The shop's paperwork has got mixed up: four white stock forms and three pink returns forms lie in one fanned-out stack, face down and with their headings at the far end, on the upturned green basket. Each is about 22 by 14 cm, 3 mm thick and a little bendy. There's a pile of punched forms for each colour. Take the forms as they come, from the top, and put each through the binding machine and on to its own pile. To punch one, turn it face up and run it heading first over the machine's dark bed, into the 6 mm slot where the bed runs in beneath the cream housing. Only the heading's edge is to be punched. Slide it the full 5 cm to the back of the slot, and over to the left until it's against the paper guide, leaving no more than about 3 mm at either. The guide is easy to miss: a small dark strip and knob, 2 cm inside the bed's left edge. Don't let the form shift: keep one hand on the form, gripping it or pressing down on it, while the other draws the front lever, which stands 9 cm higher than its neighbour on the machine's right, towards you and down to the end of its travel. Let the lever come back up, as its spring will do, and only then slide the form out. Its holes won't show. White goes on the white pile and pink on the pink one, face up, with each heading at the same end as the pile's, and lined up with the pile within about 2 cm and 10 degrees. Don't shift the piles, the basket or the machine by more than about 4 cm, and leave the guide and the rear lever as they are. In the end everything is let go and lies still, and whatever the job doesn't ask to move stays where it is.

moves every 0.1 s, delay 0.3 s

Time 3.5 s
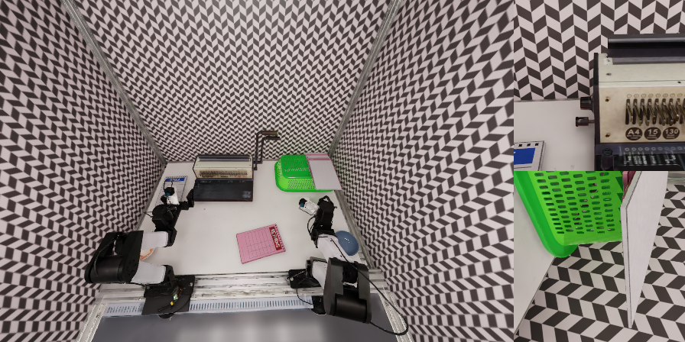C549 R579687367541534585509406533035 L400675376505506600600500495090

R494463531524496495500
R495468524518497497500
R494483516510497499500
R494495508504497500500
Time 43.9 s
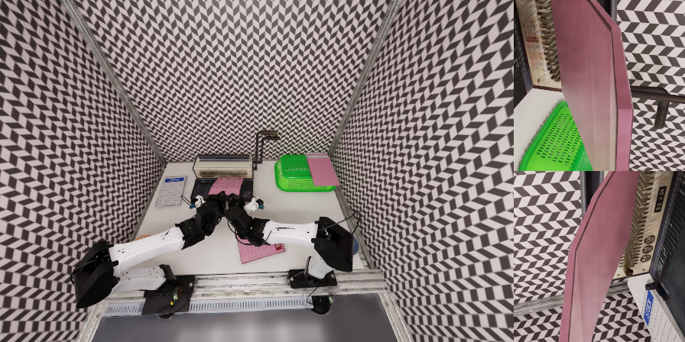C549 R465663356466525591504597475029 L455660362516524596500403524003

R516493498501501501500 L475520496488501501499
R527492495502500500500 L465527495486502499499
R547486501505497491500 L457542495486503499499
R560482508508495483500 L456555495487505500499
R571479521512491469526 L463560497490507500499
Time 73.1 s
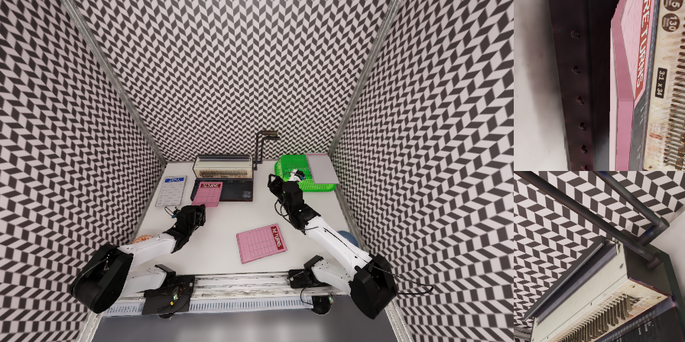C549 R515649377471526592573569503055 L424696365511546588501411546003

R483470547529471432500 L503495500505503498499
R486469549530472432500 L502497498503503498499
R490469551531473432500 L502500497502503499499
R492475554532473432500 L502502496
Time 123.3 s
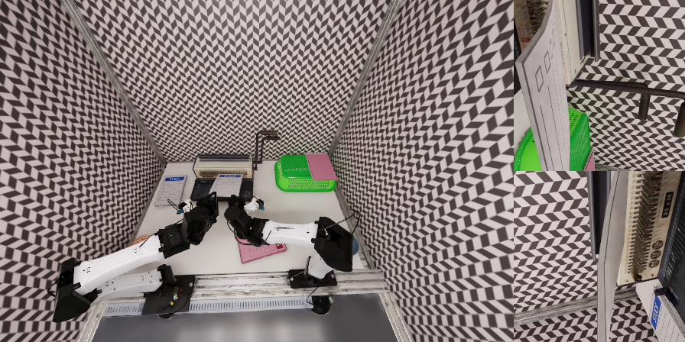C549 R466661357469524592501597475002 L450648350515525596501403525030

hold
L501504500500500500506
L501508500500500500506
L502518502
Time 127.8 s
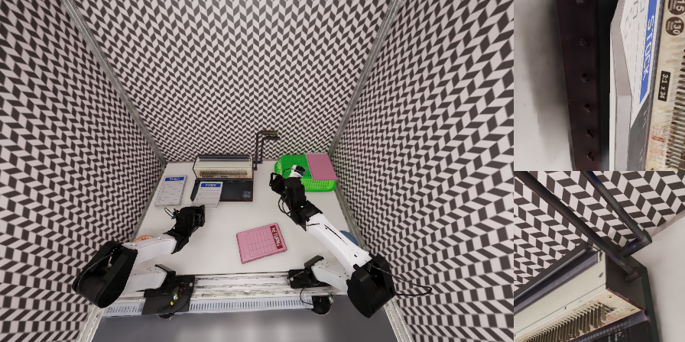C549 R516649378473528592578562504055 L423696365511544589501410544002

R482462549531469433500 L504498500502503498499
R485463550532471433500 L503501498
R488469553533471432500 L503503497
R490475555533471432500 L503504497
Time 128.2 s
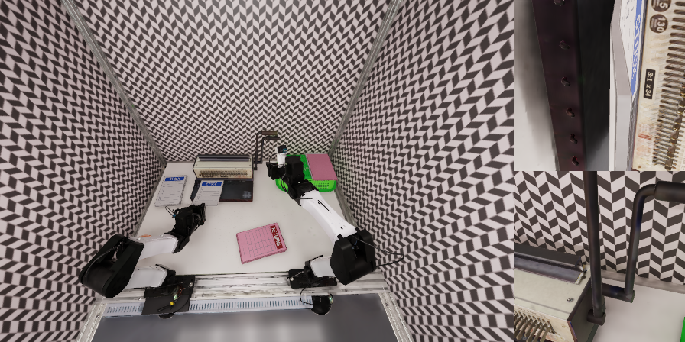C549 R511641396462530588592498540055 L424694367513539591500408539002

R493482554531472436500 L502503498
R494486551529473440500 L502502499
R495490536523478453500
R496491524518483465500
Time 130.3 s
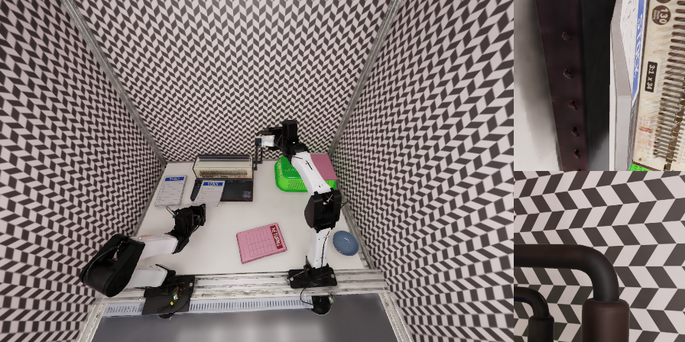C549 R506630429454532583499407536055 L424695366516539591500408539002

R501507524 L485502513501497501499
R501508520 L488500517502498501499
R500508516 L491496522503498500499
R499506507 L495494527503499500499
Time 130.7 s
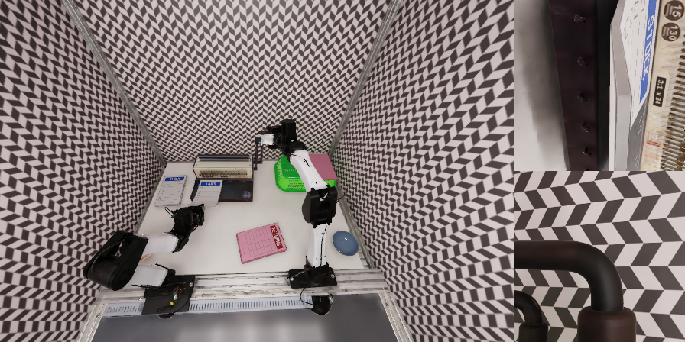C549 R506632435454532583499406535055 L421698367513541590500409541002

R499504503 L496493529503498500499
R499502499 L496494528
R500502498 L496496526502498500499
R500503498 L496497522
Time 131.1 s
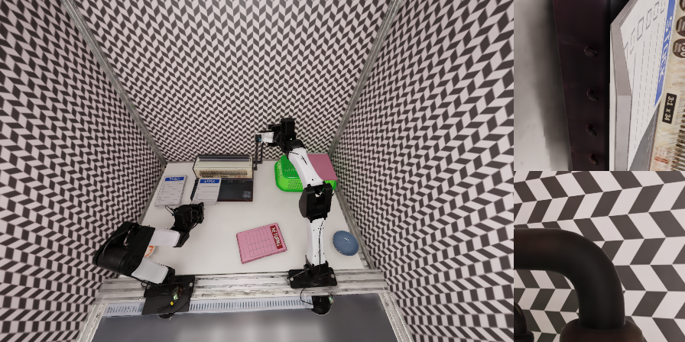C549 R506634441454531583500406534055 L419701372513542590500409542002

R500504498 L496497520501499500499
R500504499498500500467 L496498518
R500502499499500500467 L496498517500499500499
R500501499499500500482 L496499514
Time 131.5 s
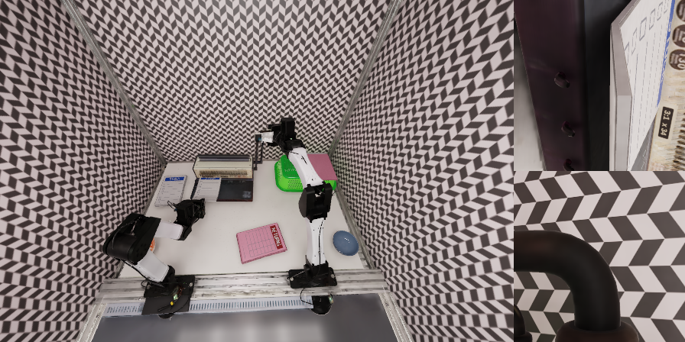C549 R506633441454531583500406535055 L419702379513542590500409542002

L496498511
L496500507
L496500506
L496498506
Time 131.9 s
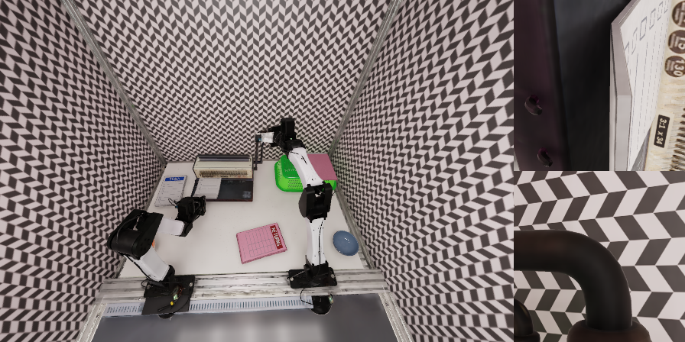C549 R506634441454532583500407536024 L419702382513542590499409542002

L496498506
L496498506
L496497505
L496496505
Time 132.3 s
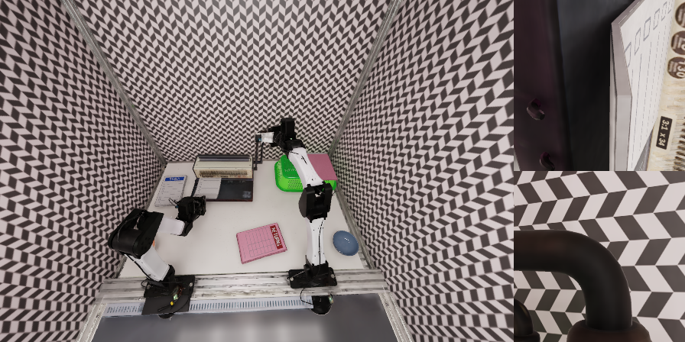C549 R506634441454532583500407536024 L419702383513542590500410543002

L496494505
L497494505502498500499
L497494505502498500499
R500500493 L497494505502498500499
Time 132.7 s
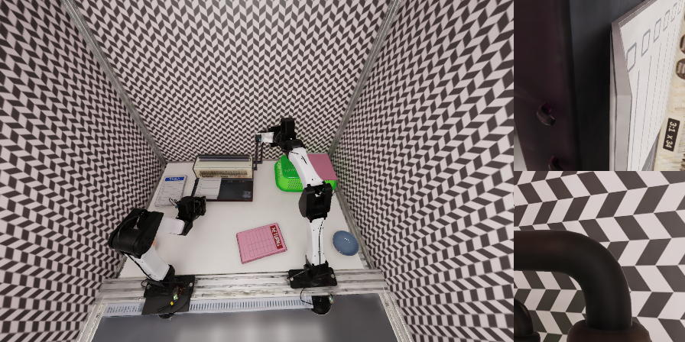C549 R506634441454532583500407536024 L419703383514544589500410544002

R500501485498500500500 L497494505502498500499
R500504462494500500500 L497494505502498500499
R501508440490500500500 L497494505502498500499
R502517417485501499500 L497494505502498500499
R502527406482501499500 L497494505502498500499
R501542404482502498500 L497494505502498500499
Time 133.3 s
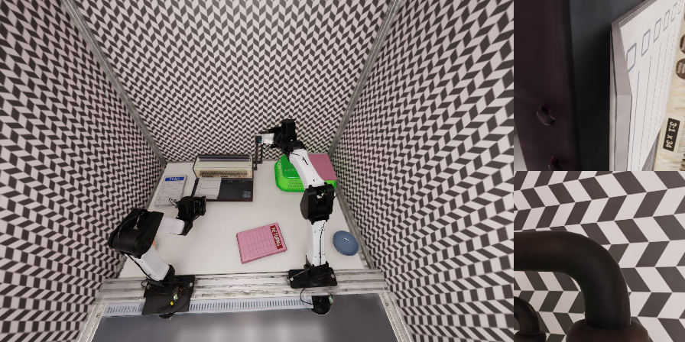C549 R506634436453532582501407537024 L419703383514544589500410544002

R500553407482502498500 L497494505502498500499
R500566414485502499511 L497494505502498500499
R501577421487502499511 L497494505502498500499
R500586432492503499507 L497494505502498500499
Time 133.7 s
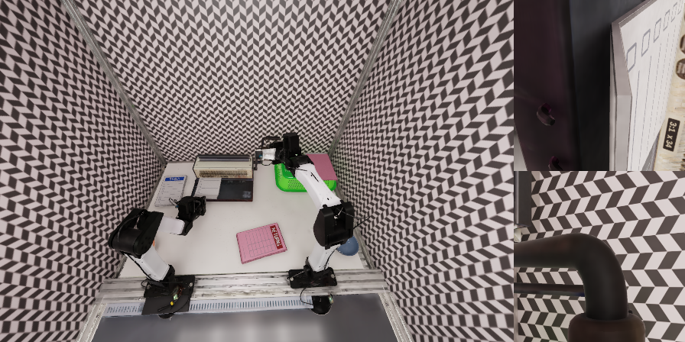C549 R506639408452542577500412548024 L419703383514544589500410544002

R500589443496503499500 L497494505502498500499
R500591457498504499500 L497494505502498500499
R501590467499504499500 L497494505502498500499
R502582477501504499500 L497494505502498500499
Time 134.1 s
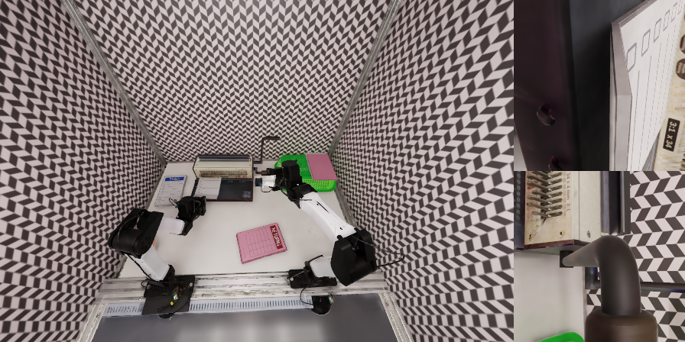C549 R506657383451546575499414552035 L419703383514544589500410544002

R503574483502504500500 L497494505502498500499
R503565489502504500500 L497494505502498500499
R504558491502503500500 L497494505502498500499
R504548492502503500500 L497494505502498500499
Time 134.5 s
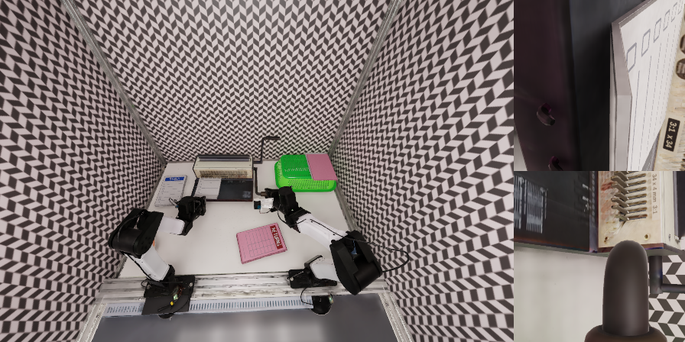C549 R504684373451543576499412548035 L419703383514544589500410544002

R505541492 L497494505502498500499
R505536492500502499500 L497494505503498500499
R506535491 L497494505503498500499
R506529491498502498500 L497494505502498500499
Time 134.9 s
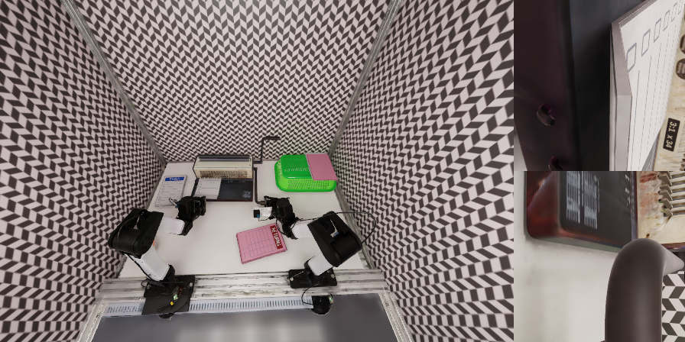C549 R504697373452538579500410544035 L419703383514544589500410544002

R505524491498502499500 L497494505502498500499
R505525490494502498500 L496494505502498500499
R505525489492501497500 L497494505502498500499
R505527488490501497500 L497494505502498500499
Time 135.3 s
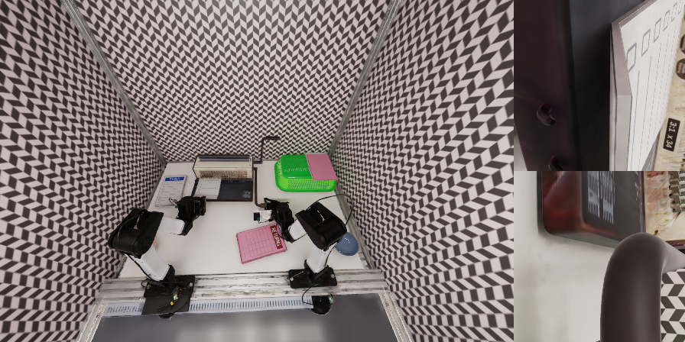C549 R504700373453533582502407538035 L419703383514544589500410544003

R505528488490501496500 L497494505502498500499
R505528488489501496500 L497494505502498500499
R505528488489501496500 L497494505502498500499
R505528488489501496500 L497494505502498500499
R505527488490501497500 L497494505503498500499
R505521488489501497510 L497494505502498500499
R505514487488501496510 L497494505502498500499
R506491488487501497506 L497494505502498500499
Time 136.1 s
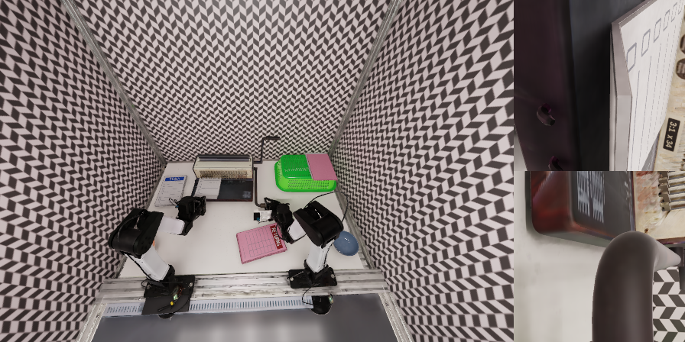C549 R504700374453531583502407536035 L419703383514544589500410544002

R505466491487501498500 L497494505502498500499
R506448497485500499500 L497494505503498500499
R507447499480500497500 L497494505502498500499
R515462502473498495500 L497494505502498500499
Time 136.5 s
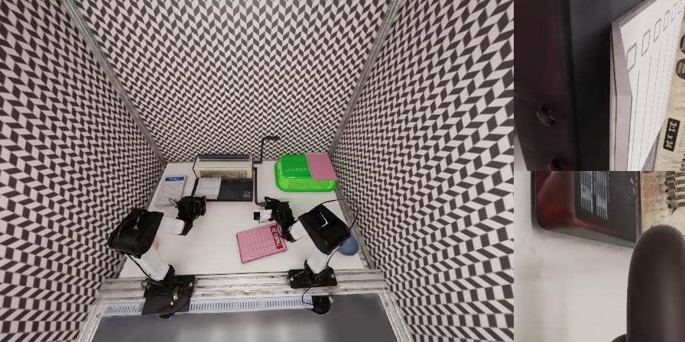C549 R504696373454534582501408539045 L419703383514544589500410544002

R522474504470498494500 L497494505502498500499
R540487505472499494500 L497494505503498500499
R553493503476500495500 L497493505503498500499
R566515497481506494500 L497494505502498500499
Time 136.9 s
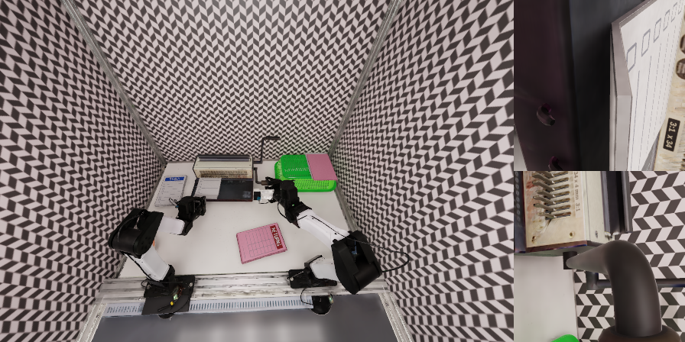C549 R507660383453535581504409541045 L419703383514544589500410544002

R572529492485512493500 L497494505502498500499
R576545486492523491485 L497494505502498500499
R578540485501531489485 L497494505502498500499
R583535487509538486492 L496494505502498500499
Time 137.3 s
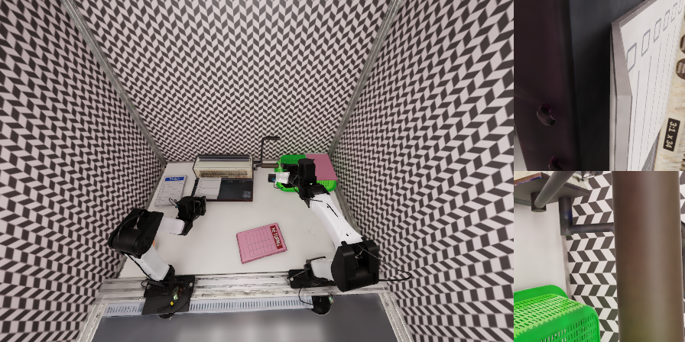C549 R525652388461545580505414551046 L419703383514544589500410544002

R589524495515543484500 L497494505502498500499
R589517500518544484500 L497494505503498500499
R587510501519543484500 L497494505502498500499
R568500503518535488500 L497494505502498500499
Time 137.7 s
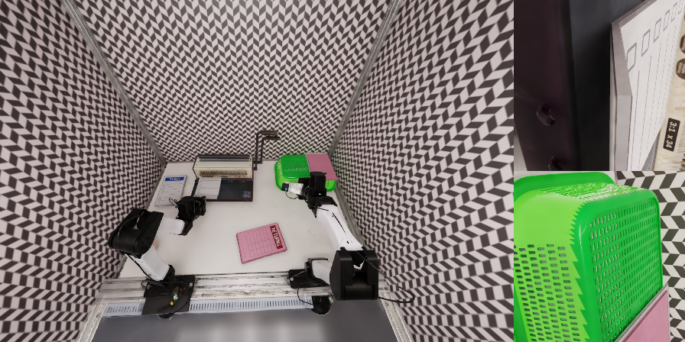C549 R549670382491555583510418556032 L419703383514544589500410544002

R552494502517527491500 L497494505503498500499
R531486501515518494500 L497494505502498500499
R518484500513511497500 L497494505502498500499
R510487499510507499500 L497494505502498500499
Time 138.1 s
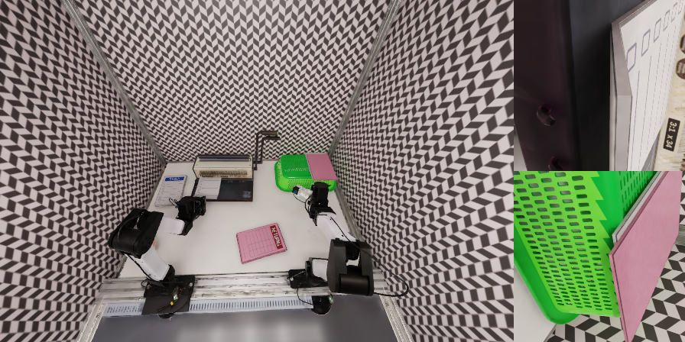C549 R572680381530547583514412545032 L419703383514544589500410544002

R507492498507505500500 L497494505503498500499
R506496497505505501500 L497494505502498500499
R505497497505504501500 L497494505502498500499
R504497497504504501500 L497494505502498500499
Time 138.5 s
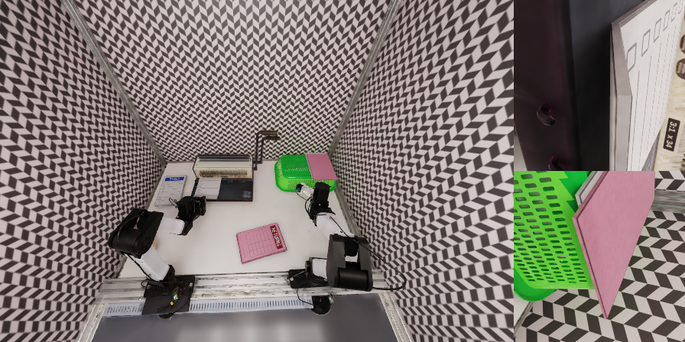C549 R576677382539539583513408537032 L419703383514544589500410544002

R502497498503502501500 L497493505503498500499
R501496500503501501500 L497494505503498500499
R500496500 L497494505502498500499
R500498500 L497494505502498500499
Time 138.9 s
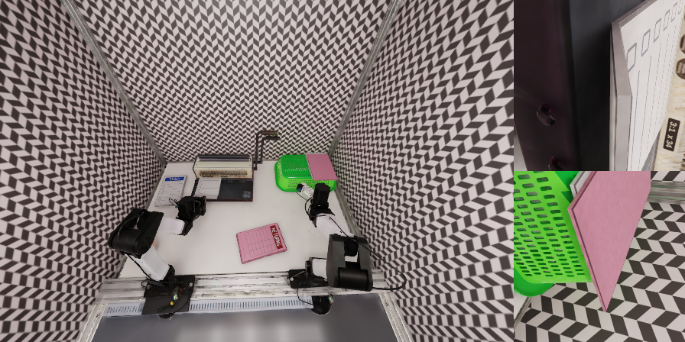C549 R578677381542537583515407534032 L419703383514544589500410544002

L497494505502498500499
L497494505502498500499
L497494505503498500499
R500503502501499498505 L498494504503498500499
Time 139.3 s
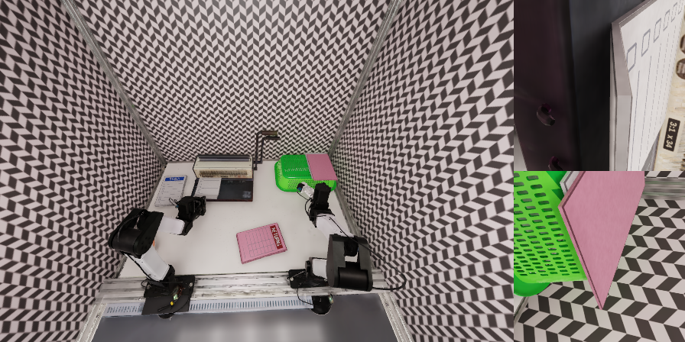C549 R578677382542536583516407532032 L419703383514544589500410544002

R500508505503498497505 L499494502503499500499
R502520514507494494500 L504494498503500500499
R503530523510491491500 L508494493504502500499
R502530532513489489500 L513492483504503500499
R498517538519487488500 L516492474504504499499
